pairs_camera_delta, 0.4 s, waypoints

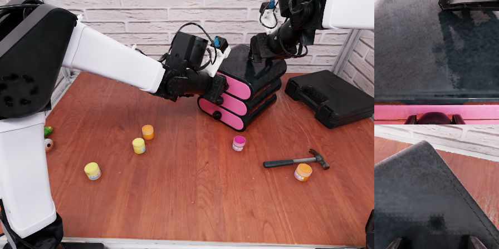R 219 -204 662, -16 5 99, 97 -17 17, 56. L 93 -113 636, 61 -9 79, 72 47 -51, 31. Camera 502, -1 -73 -68

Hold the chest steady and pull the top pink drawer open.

R: position x=+5 y=+26 z=+7 rotation rx=-4.6 ry=+1.4 rz=-0.7 grip=-1 | L: position x=-43 y=+30 z=-36 rotation rx=+0.0 ry=-0.1 rz=+0.0 grip=-9
